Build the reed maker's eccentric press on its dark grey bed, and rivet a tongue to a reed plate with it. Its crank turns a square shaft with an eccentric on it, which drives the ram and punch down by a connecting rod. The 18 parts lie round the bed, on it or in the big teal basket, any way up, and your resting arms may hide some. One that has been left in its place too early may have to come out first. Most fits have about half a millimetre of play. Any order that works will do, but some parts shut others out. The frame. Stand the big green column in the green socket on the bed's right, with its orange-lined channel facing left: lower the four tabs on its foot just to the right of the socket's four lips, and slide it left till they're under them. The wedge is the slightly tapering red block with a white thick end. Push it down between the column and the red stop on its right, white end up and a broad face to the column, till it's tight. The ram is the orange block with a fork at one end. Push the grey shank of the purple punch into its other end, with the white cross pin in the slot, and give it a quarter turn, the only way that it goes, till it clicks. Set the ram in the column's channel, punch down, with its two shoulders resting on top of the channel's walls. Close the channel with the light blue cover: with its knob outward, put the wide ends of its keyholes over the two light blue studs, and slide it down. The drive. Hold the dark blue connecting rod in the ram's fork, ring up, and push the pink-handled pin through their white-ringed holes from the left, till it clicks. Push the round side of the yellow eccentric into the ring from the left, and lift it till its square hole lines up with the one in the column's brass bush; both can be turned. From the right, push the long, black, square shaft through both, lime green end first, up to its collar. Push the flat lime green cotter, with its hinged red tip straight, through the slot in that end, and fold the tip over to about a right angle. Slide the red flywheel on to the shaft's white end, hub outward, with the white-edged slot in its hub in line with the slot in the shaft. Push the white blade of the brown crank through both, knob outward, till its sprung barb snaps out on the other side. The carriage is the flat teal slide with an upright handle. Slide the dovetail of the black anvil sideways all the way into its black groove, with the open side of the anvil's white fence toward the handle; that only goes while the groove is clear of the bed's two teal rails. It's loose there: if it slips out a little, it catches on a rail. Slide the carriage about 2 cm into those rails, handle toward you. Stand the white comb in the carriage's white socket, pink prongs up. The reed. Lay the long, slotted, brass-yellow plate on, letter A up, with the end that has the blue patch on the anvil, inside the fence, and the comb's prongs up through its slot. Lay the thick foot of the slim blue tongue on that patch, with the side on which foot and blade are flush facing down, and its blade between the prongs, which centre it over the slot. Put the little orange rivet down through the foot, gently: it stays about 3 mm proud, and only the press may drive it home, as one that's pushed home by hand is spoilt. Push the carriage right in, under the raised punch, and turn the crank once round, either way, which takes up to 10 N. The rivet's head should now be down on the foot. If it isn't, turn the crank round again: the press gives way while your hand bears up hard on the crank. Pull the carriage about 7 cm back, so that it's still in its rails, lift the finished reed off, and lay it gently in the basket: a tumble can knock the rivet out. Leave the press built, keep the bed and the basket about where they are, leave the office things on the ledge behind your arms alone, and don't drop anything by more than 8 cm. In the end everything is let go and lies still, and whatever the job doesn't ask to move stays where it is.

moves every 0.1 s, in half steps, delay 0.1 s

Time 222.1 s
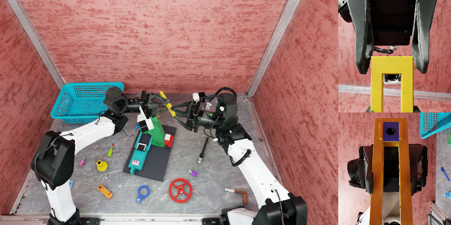C551 R504633360407513533514599499039 L502633370599487494513599499032

hold
hold
hold
hold
R501500497500498500495
R501500497500498500495
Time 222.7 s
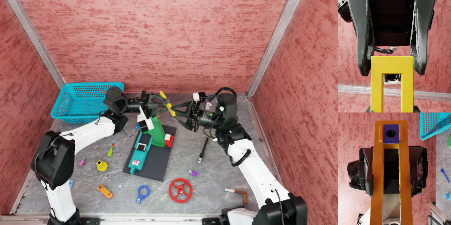C551 R504633361407513534514599499037 L502633370599487494513599499032

R501500497500498500493
R501500497500498500493
R501500497500498500493
R501500497500498500495
R501500497500498500495
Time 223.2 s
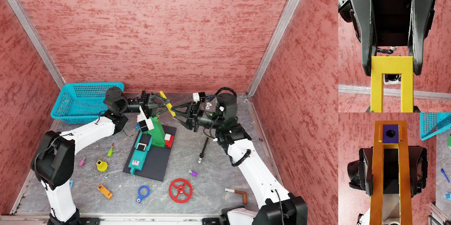C551 R504633361407513534514599499032 L502633370599487494513599499032

R501500497500498500506
hold
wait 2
L500502500498500501514
L500502500498500501512
L500502500500500500508
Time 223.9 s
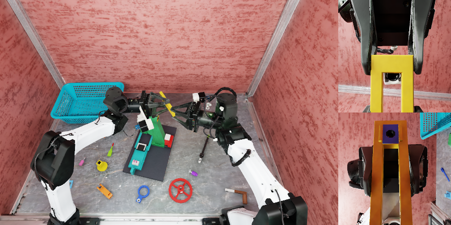C551 R503633360406513532513599498032 L502633370599487494513599499044

hold
R502498506
R502498506
R502498506 L488502501
R501498504 L477502501
R501498504 L467504500
R501498504 L461508499
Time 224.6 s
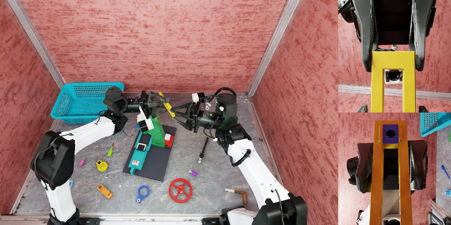C551 R503633360406513532514599499032 L501633371599487494513599500044

R501500504 L461506495
R502500503 L472500487
L477498484501506502500
L477494484501506502500
L473496484
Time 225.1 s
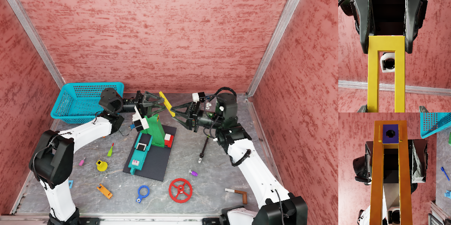C551 R504633360406513533514599499032 L496635372599487495513599500044

L471496485
L471496485
L478490481
L482488481
L487488480
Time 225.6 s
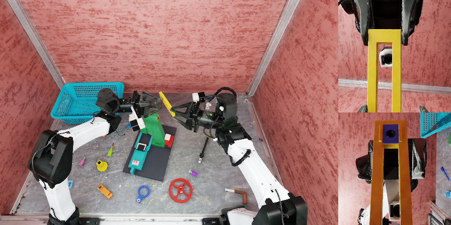C551 R503633360406513533514599499032 L493636373599488495512599499044

L490488481
L490488481
L491488482
L490488485
L493490490
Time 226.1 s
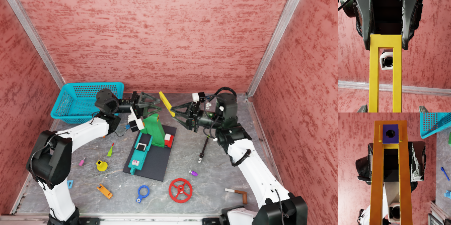C551 R503633360406513533514599499032 L492635371599488493512599499044

L497498495
hold
L501504502
L499504503
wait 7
R502530506496506491500 L487508506484498505500
R504560514494510480500 L472514512472496512500
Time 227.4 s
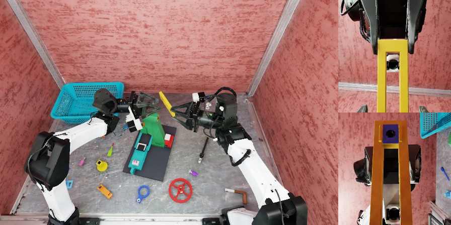C551 R504633360406514533514599499032 L491635370599488493512599499044

R505568516493512478500 L470514513470496513500
R507586514488512472500 L467510508467496512500
R507598507486512468500 L468510502466496513500
R508602502485510467500 L469516501464498512500
R511610495485508462500 L465520502461496514500
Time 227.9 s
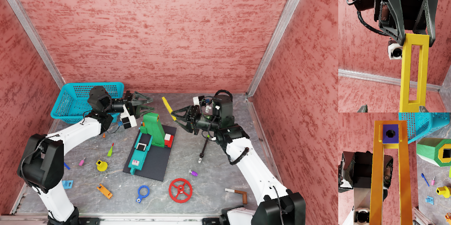C551 R505645363412529538529596494032 L484638373600494499505598480044

R514620488482508459500 L463528503457496514500
R512604485482506466500 L473524499463498513500
R512600478481504464500 L471528495462498511500
R511596473480504463500 L468532495457496511500
R510590467478506459500 L462538494451496513500
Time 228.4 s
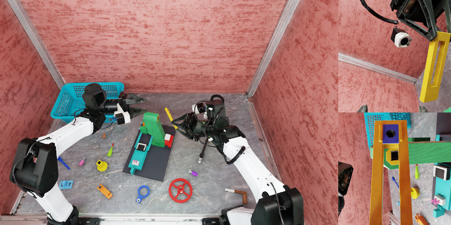C551 R506658362421548539547587488032 L478643375600502505500591458044

R507584464477508458500 L458540494448494513500
R505564461479512457500 L459544489446496512500
R503546462481514457500 L461548488446496512500
R501516461487520458500 L463552484446496509500
R499498462489526462500 L465552480446498509500
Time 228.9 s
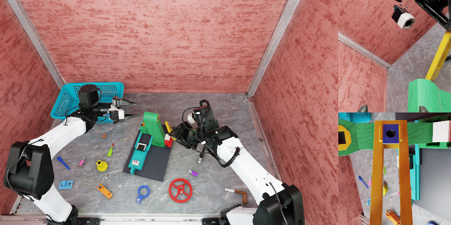C551 R504667355436569535566572479032 L469651377599512510499572431044

R498480461494534466500 L466552477447498506500
R498468461499538469500 L467552476448498505500
R488470460503536472500 L469554475449498503500
R476474461506534472500 L471560474447498504500
R489490476503528479500 L482544476461500502500
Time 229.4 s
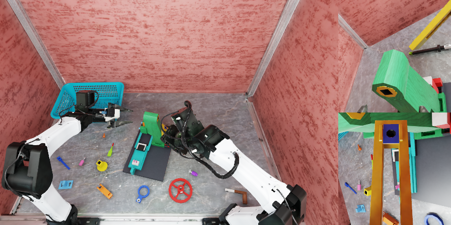C551 R495658345452576543575561475032 L461661375597520512501546411044

R482522488501520476500 L486544478464500500500
R475544490498514472500 L487550480463500498500
R465548490498508472500 L483554482463500498500
R453552483498498475500 L483558485460498498500
R461556488501498476500 L483562482457498497500
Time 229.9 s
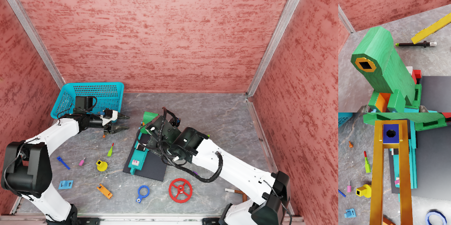C551 R484664341462582542583551475032 L457669373596524512504529404044

R468554492499496477500 L485560481459498496500
R466560492501496476500 L485560481457498497500
R463564491502494474500 L485562481456498495500
R466560492504494473500 L487560480459498496500
R465566494507496471500 L487566477458498494500
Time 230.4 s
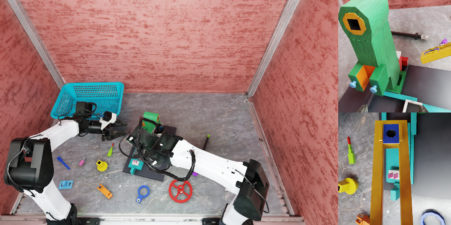C551 R474676337471588538591538481032 L453679371596527510509506401044

R467566498511500466500 L486568476455496494500
R477560501512502468500 L488560479460496493500
R483560507519508463500 L488568474457496493500
R494558516525514457500 L488574472454494492500
R505540518522514464500 L492560477461496492500
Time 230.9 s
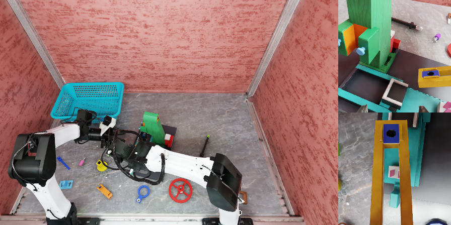C551 R464688337484589542596523487032 L450691367595529509514484402044

R514532522527518465500 L492560474463496491500
R528518527530520466500 L495554477467496490500
R526510528531520467500 L496550476469498489500
R519514528537520466500 L499534484477500491500
R520518527539520465500 L503514491487502492500
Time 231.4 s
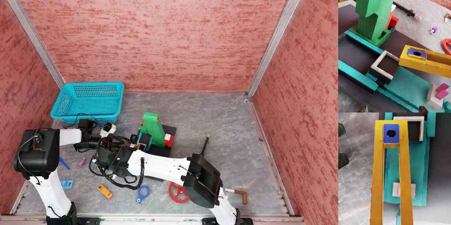C551 R460693341498584554598513483032 L448702364595530507518465408044

R522516522534518468500 L504502492493502490500
R530516516527514472500 L504498492494502492500
R537512512522512476500 L504498492494502492500
R535510510520510480500 L504498492494502492500
R532516508517508479500 L504498492494502492500
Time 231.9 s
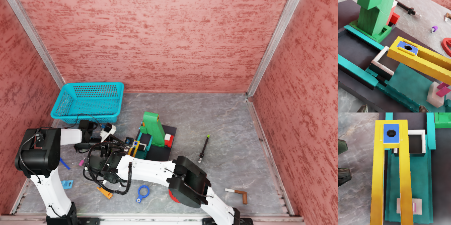C551 R458696343507577564598508480032 L448703364595530506518463409044

R529522505516508480500 L504500495496502493500
R528524506516508480500 L502498496498502494500
R528520506514506481500
R528514506513506484500 L501496502
R527506504512506485500 L501496502
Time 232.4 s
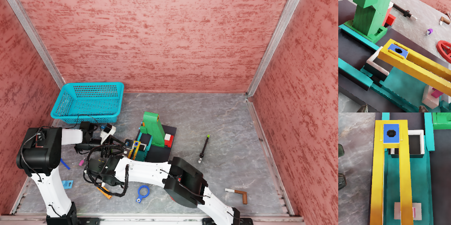C551 R458699343510575565598505479032 L448703362596526505515460409044

R528504503512506485500
R530506502511506483500
R530506502511506483500
R530506502511504483500
R527504501509504485500
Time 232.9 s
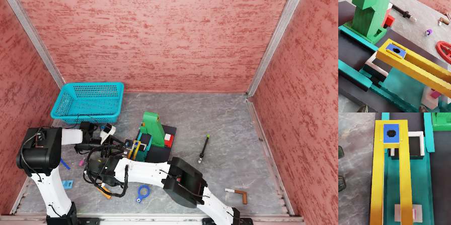C551 R459700344512573567597504478032 L448703362596526505515460409044

R524502501507502488500
R520504501503502491500
R514506500503502493500
R507504500
R503504501
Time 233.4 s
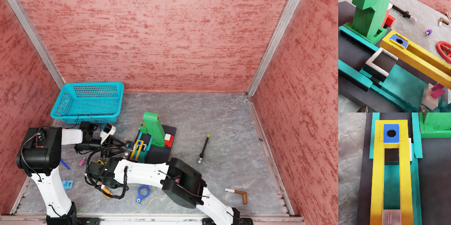C551 R461699344516570570597501477032 L448703362596526505515461409044

R502504499
hold
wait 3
R499504498
R500508500499500498500
R500512500
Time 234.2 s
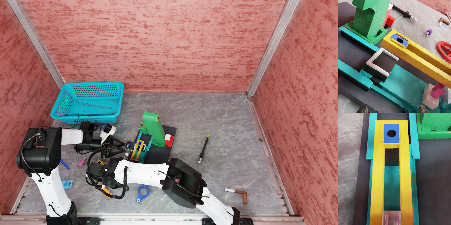C551 R462700344517570569597499477032 L448703363596526505515461409044

R497514502
R497510502
R497508502
R497506502
R497506502
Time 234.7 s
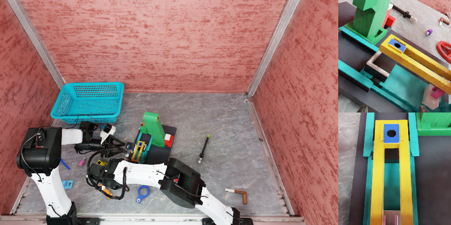C551 R462702344518570569597498477032 L448702363596526505515461409044

R496504501
R497502502
R496502501
R496502501
R497500502
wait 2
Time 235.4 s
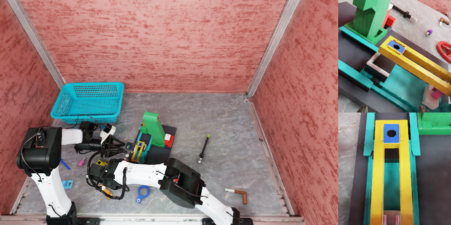C551 R462703344518570569597499477032 L448702363596526505515461409044

hold
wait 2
R500500500499500498500
hold
R500502500
R499502498
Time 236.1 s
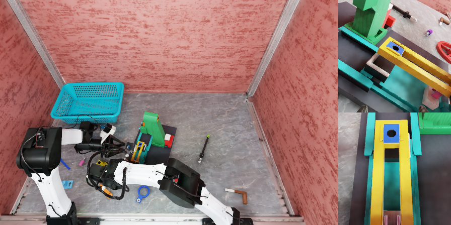C551 R462703344518570569597498477032 L448702363596526505515461409044

R499502498
R500502500
R500504500
R497506499
R499508498
R500510500
R500510500
R500512500
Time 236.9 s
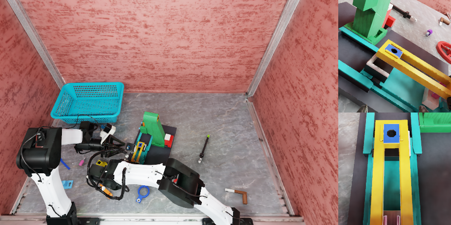C551 R462704344518570569597498477032 L448702363596526505515461409044

R500510500
R500508500
R500506500
R500506500
R500506500
R502506499
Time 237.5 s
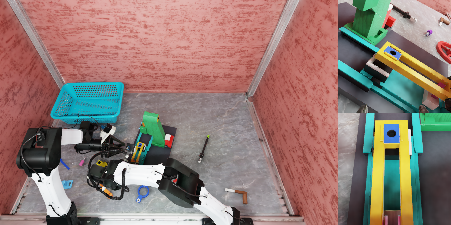C551 R462705344518570569597498477032 L448702363596526505515461409044

hold
hold
hold
hold
R500504500500500500508
R500508500
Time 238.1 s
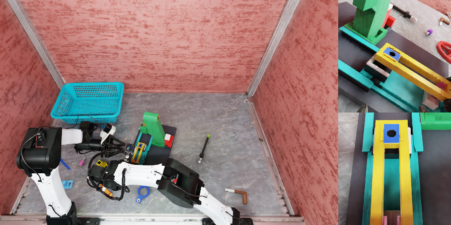C551 R462706344518570569597498477032 L448702363596526505515461409044

R500512500
R499512503
R499512503
R501510504
R502508503
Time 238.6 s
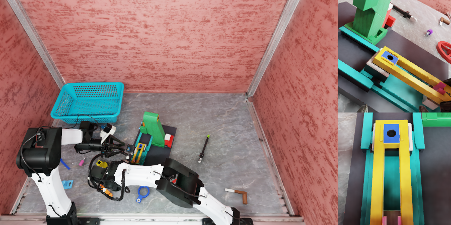C551 R462708344518570569597498477032 L448702363596526505515461409044

R502508503499502498500
R501504502
hold
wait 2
R499500498500500500490
R498498497
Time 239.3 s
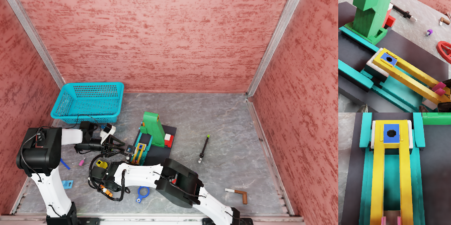C551 R462708344518570569597498477032 L448702363596526505515461409044

R498498497500500500514
R499498498500500500513
R499498498500500500509
R499496498
R497494499
